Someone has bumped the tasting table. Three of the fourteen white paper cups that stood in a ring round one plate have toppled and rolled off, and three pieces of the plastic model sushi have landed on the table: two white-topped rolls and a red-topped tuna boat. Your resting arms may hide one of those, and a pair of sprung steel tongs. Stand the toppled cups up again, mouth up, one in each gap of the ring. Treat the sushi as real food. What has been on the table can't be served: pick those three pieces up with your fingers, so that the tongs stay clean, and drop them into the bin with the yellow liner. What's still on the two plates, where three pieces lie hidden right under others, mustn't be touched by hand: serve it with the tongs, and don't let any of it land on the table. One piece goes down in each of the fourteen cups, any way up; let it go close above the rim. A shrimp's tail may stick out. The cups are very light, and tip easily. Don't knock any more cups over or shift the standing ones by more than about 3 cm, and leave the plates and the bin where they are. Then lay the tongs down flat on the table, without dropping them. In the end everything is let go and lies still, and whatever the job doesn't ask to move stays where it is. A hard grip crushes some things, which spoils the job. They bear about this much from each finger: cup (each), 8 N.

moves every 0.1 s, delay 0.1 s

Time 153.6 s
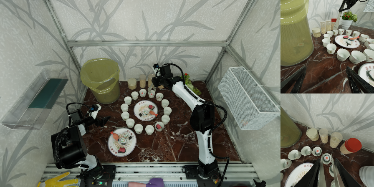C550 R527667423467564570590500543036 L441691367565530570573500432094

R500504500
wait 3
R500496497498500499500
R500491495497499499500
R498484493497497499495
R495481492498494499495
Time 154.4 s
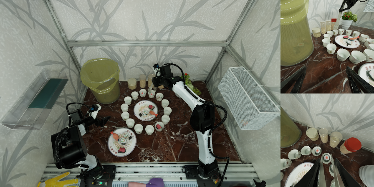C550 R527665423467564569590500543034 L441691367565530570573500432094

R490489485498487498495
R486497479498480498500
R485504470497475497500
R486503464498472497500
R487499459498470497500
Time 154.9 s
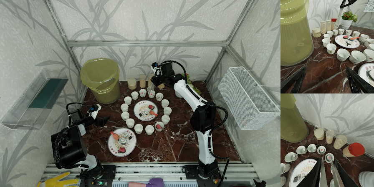C550 R523663418454565561579500561030 L441691367565530570573500432094

R486495457499470498500
R485495456499469499500
R486499454497469498500
R486502453496469498508
R488504452496469498508
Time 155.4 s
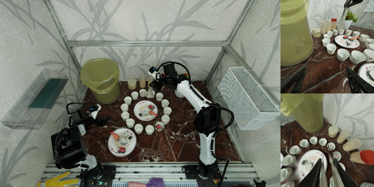C550 R518662406437566542554498584033 L441691367565530570573500432094

R489501452496469498505
R489499451496469499500
R489496451496469499500
R488499451495468499500
R487505452493469498500
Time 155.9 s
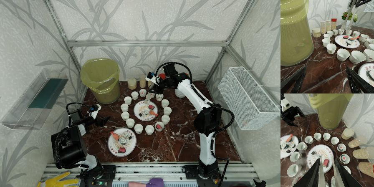C550 R515659393428566520523495597038 L441691367565530570573500432094

R487514454491470498500
R488522463490475497500
R487522469491478498500
R486523477493485499500
R488526483494491501500
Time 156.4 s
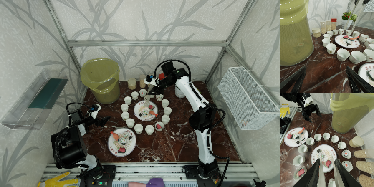C550 R512659387426567503497492600038 L441691367565530570573500432094

R492531481491495500500
R495528480491496500500
R495507483495496501500
R494492485498497503500
R493486486499497503500
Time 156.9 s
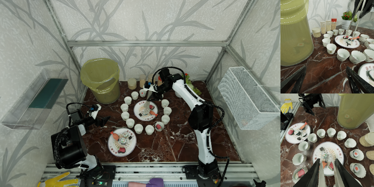C550 R512672385428570497495500600038 L441691367565530570573500432094

R494488485498497503500
R494492484496497502500
R494495484495497502500
R495497485495497501500
R498498488496498501500
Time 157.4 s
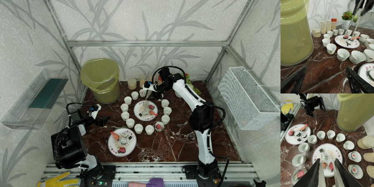C550 R510669383427568496493498600038 L441691367565530570573500432094

R501499492497499500500
R502499497
hold
hold
R500500503
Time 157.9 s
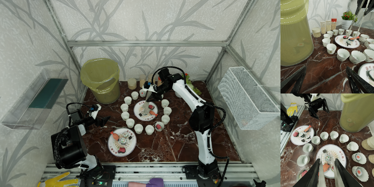C550 R510669380427568493492502600038 L441691367565530570573500432094

R500500503
R500499503
R500500503
R500500503
R499501502
R499502501
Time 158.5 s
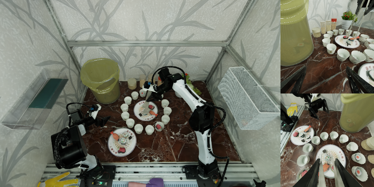C550 R510668381427568493492501600038 L441691367565530570573500432094

R500503501
R500503502
R500503501
R499506501
R499509502501501500500
R499513501
R500514500
R501508500
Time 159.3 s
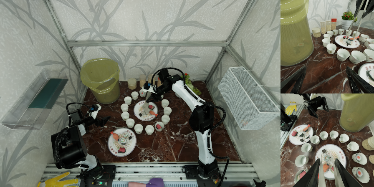C550 R510673381427568492492502600038 L441691367565530570573500432094

R500503501
R501503500
R501504500
R502505498501501500500
R502506497
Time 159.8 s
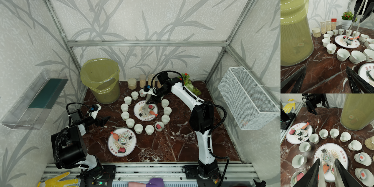C550 R510678381427568493492501600038 L441691367565530570573500432094

R502502498
R502500498
hold
R502500498
R502500498499501499495
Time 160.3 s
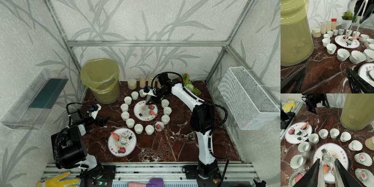C550 R510678381426567494491500600038 L441691367565530570573500432094

R502500498499501499495
R502500498499501499494
R502500498499501499494
R502500499499501499494
R501500500499501499495
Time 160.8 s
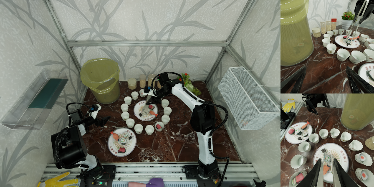C550 R510678380426567494492500600030 L441691367565530570573500432094

hold
hold
R501500500500500499507
hold
R502494497498500499500
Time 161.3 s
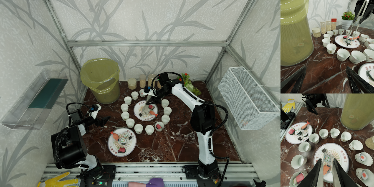C550 R510678380426567494492501600030 L441691367565530570573500432094

R503487494497500498500
R504477493496500498500
R503469494496500498500
R503466498498500499500
R504470502498500499500
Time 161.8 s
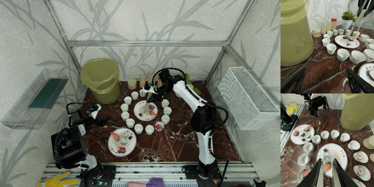C550 R511665379427568495493500600030 L441691367565530570573500432094

R511487507498504500500
R516502511498507500500
R533513511497511500500
R547504514501515501500
R559492513505518502500
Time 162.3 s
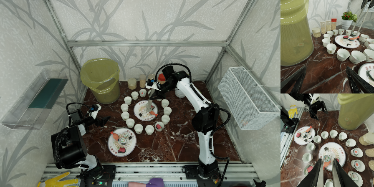C550 R520664380428570497502506600030 L441691367565530570573500432094

R564487513507520503500
R562490513506519503500
R559496513505518502500
R547502514504515501500
R538506512503512501500
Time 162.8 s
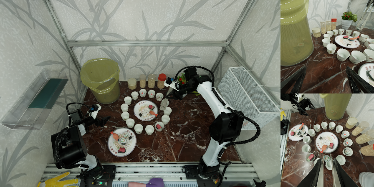C550 R547661381430569519529503596030 L441691367565530570573500432094

R523508511504507501500
R514510510505503501500
R506514508504501501500
R503516506503500501500
R502511506503500501500
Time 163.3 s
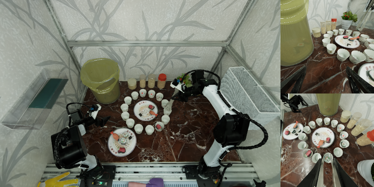C550 R553666381432569522535504594030 L441691367565530570573500432094

R502504507504500501500
R502498508505500501500
R502498507505500501500
R502498506504500501500
R501499505503500501500
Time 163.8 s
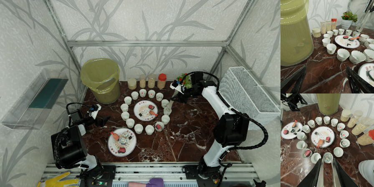C550 R553667382432569524535503593030 L441691367565530570573500432094

R500499503
hold
hold
hold
hold
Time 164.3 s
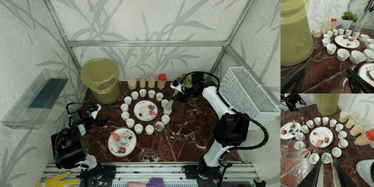C550 R553667383432568525536501593030 L441691367565530570573500432094

R498503497
R497505494500499500500
R497504494
R497500497
R497498500
R497498500
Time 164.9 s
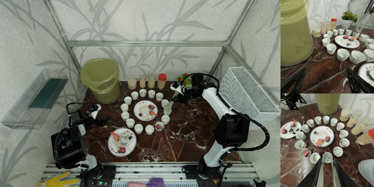C550 R553669382432568525536502593030 L441691367565530570573500432094

R497499499
R497499499
R498499499
hold
R499499500500500500514
R499499500500500500505
hold
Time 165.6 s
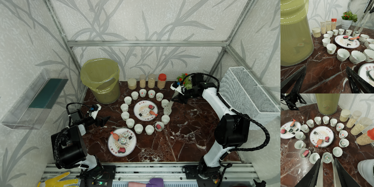C550 R553669382431568525536501593040 L441691367565530570573500432094

R500500500500500500495
hold
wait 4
R500493498499500500500
R500486496497501500500
R497479500498503500495
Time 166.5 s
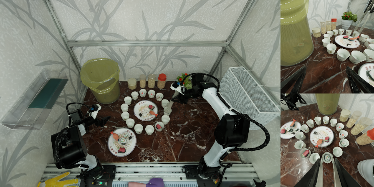C550 R553668382432568525536502593036 L441691367565530570573500432094

R494475504499506500495
R485481506499513500494
R478486508500520500495
R468492507500527500500
R462496509500533501500
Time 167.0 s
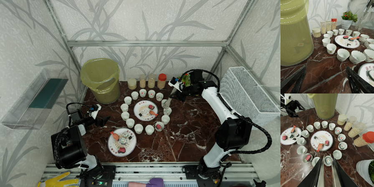C550 R545660381434568533545501589028 L441691367565530570573500432094

R458500509500536501500
R458500511500538501500
R459500511501539501505
R461498511502540501505
R462499510502539501500
